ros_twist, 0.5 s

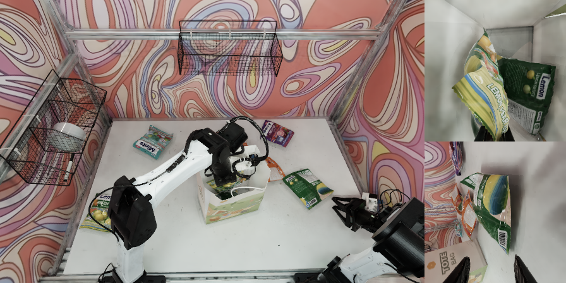R 247 -395 67, 74 48 -48, -40 -26 -88, 40. L 293 6 183, 17 -20 -97, -97 -22 -12, 11. Camera -124 60 880, 64 -1 -77, -2 -100 0

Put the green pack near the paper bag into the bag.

right_twist: {linear: {x: 0.005, y: -0.001, z: -0.025}, angular: {x: 0.00, y: 0.00, z: 0.00}}
right_gripper: {position: 0.040}
left_twist: {linear: {x: 0.000, y: -0.001, z: 0.000}, angular: {x: 0.00, y: 0.00, z: 0.00}}
left_gripper: {position: 0.008}
